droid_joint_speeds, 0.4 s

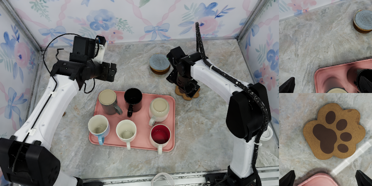R joints 24 121 98 -61 11 69, 408 -164 73, 17 -13 -98, -72 -69 -3, 92. L joints -16 97 89 -43 3 4, 437 177 222, 59 -21 -78, -34 -94 0, 93. Camera -1 58 834, 46 -3 -89, -7 -100 0

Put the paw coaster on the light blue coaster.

[0.00, 0.00, -0.02, 0.03, 0.01, -0.01, 0.00, 0.00, 0.00, 0.00, 0.00, 0.00, 0.00, 0.00]
